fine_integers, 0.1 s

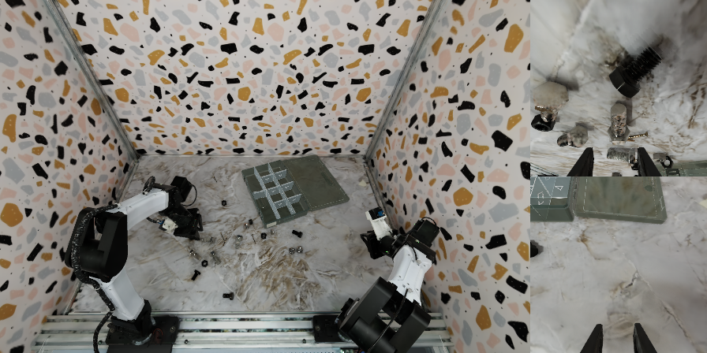R 249 -398 132, 68 24 -69, 34 -94 1, 25. L 296 182 59, -5 -33 -94, 99 -10 -2, 34. Camera -131 -47 883, 65 -2 -76, -1 -100 1
24888,-39787,13222,-27313,-4887,-11778,2497,29641,18179,5922,21531,19472,-3927,3398

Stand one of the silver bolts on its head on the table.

24613,-39726,12352,-27367,-4799,-11632,2471,29684,18028,6318,21256,19282,-3916,3279
